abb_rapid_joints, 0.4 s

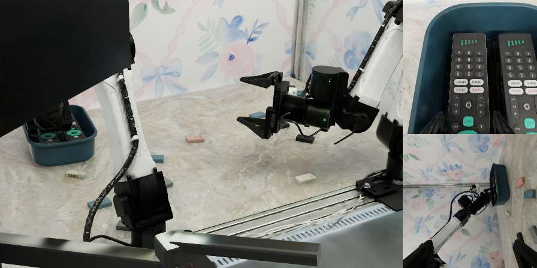R joints 70 80 13 69 32 90, 203 -17 183, 79 61 3, 1 3 -100, 89. L joints 8 115 75 -9 8 11, 516 347 59, 65 -6 -75, -11 -99 -1, 50. Camera -829 658 639, 80 -44 -40, -48 -88 1
T_ROB_R: MoveAbsJ [69.6,79.8,12.9,69.3,31.9,89.8], vmax, fine, tool0;
T_ROB_R: g_MoveTo 89.0;
T_ROB_L: MoveAbsJ [7.9,115.3,75.4,-9.2,8.2,11.2], vmax, fine, tool0;
T_ROB_L: g_MoveTo 50.4;

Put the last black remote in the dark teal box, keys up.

T_ROB_R: g_MoveTo 89.6;
T_ROB_L: MoveAbsJ [8.0,114.5,75.4,-9.3,9.1,11.3], vmax, fine, tool0;
T_ROB_L: g_MoveTo 49.8;
